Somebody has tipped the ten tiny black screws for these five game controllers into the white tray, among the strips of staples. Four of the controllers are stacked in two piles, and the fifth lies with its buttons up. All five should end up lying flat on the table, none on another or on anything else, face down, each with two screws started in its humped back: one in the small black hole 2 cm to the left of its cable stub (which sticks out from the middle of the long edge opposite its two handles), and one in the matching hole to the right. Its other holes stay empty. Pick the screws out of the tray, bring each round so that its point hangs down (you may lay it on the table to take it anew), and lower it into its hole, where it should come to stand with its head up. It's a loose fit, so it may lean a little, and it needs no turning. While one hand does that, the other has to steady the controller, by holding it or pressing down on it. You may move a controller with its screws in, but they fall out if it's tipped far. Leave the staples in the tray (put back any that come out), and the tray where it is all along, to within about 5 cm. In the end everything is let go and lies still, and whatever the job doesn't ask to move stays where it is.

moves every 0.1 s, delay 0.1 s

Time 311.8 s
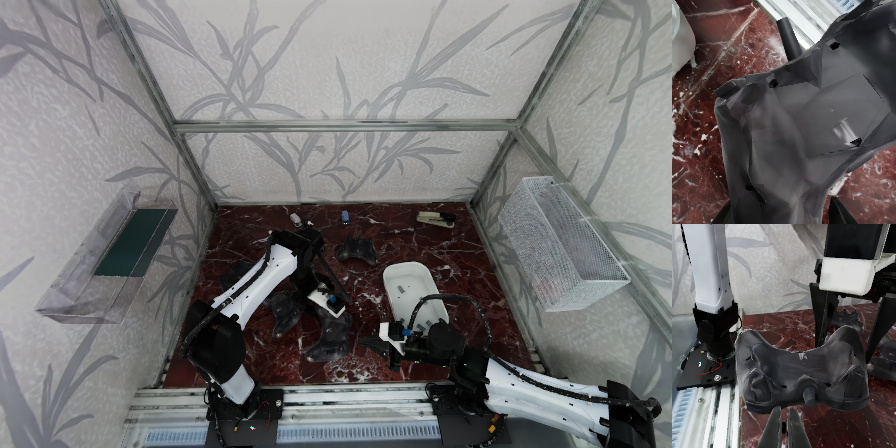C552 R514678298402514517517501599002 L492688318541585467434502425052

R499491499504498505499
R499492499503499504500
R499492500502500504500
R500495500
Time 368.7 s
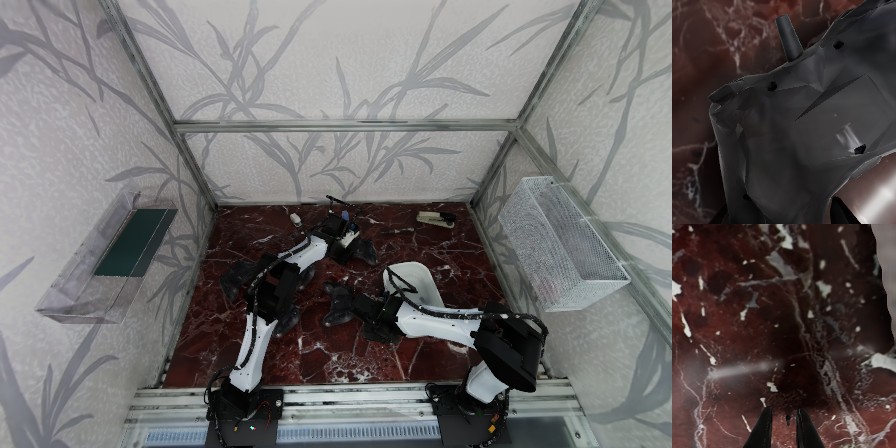C552 R533726316500599515599502484014 L507726389533588535573501431054

R501506498
R501506498
R501505498
R500505499
R499505500499500498500
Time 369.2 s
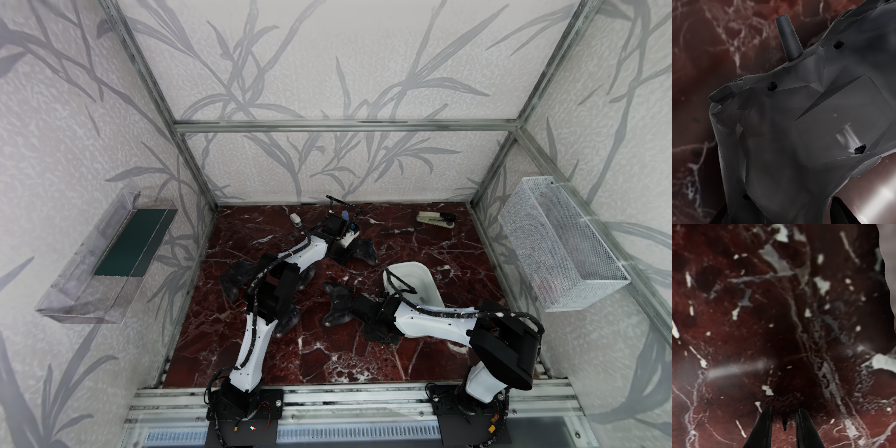C552 R533728315502599514599500483014 L507726389533588535573501431054

R499504500
R499502501
R499502501
R499502501
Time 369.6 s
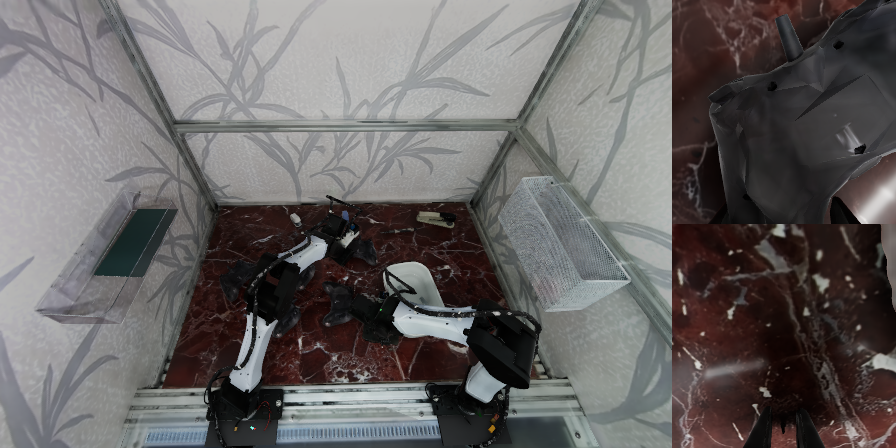C552 R533728315503599513599499483014 L507726389533588535573501431054

R499502501
R499502501
R499502501
R499502501
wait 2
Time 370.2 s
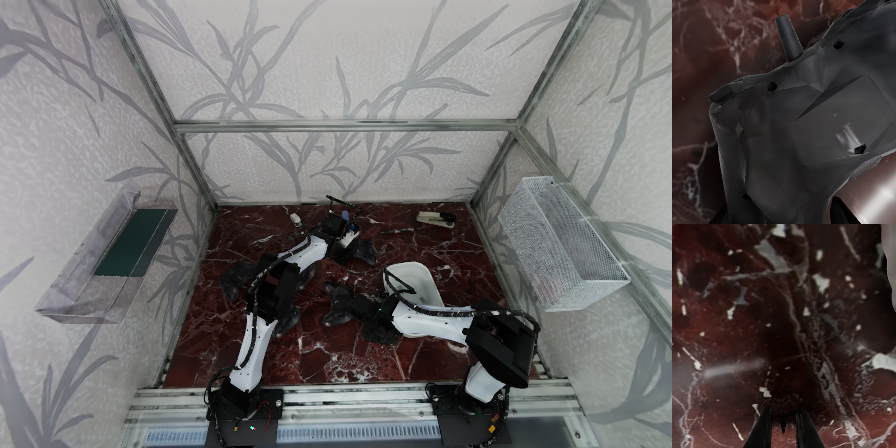C552 R533728315504599513599498483014 L507726389533588535573501431054

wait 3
R500501500
R500500500501499501500
R500500500501499501487
R500500500501499501487
hold
